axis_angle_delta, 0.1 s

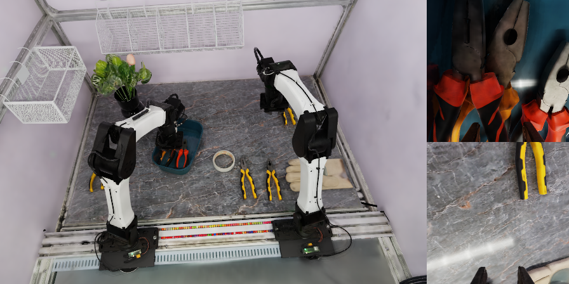R 424 -263 140, 12 -24 -96, -20 -96 21, 25. L 335 158 38, -2 1 -100, -7 -100 -1, 34. Camera -178 8 898, 53 -2 -85, -6 -100 -1

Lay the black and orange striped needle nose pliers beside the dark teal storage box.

right gripper: 2.5
left position: 0.1 0.0 0.2; rotation: -0.71 -0.51 0.49 0.5; gripper: 3.4
